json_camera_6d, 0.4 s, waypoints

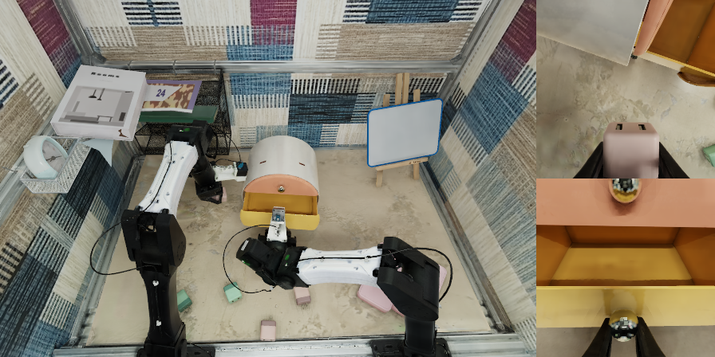R 31 141 861, 9 -48 87, 100 7 -7, 23. L -152 47 874, 20 58 79, 24 75 -61, 41. Camera 885, 0 -63 -77
{"right": {"position": [0.031, 0.141, 0.861], "rotation": [0.024, -0.872, -0.489, 0.995, 0.067, -0.071], "gripper": 0.023}, "left": {"position": [-0.152, 0.047, 0.874], "rotation": [0.950, -0.311, -0.017, 0.236, 0.753, -0.614], "gripper": 0.041}}

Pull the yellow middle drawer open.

{"right": {"position": [0.036, 0.166, 0.835], "rotation": [0.014, -0.876, -0.483, 0.995, 0.061, -0.081], "gripper": 0.016}, "left": {"position": [-0.152, 0.048, 0.874], "rotation": [0.950, -0.311, -0.017, 0.236, 0.753, -0.614], "gripper": 0.030}}
